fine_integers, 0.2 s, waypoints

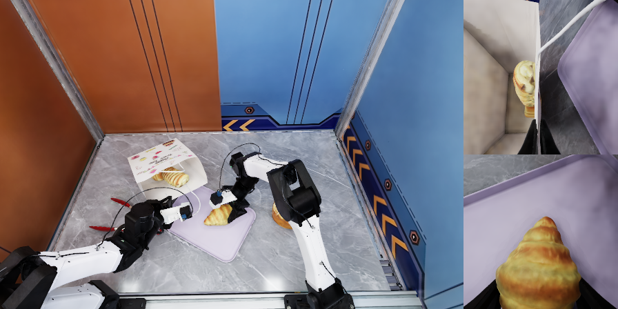R 308 -25 27, -38 55 -74, 83 56 0, 73. L 312 158 118, 90 -24 -36, -41 -21 -89, 2. Camera -141 -59 863, 66 0 -75, -2 -100 -1
30803,-2496,2702,-11446,-21739,-4439,7274,31218,15796,11831,-16101,15245,-13442,184

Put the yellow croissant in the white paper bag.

30604,-2536,4944,-11502,-21749,-4282,7156,31226,15808,11852,-16095,15245,-13439,0
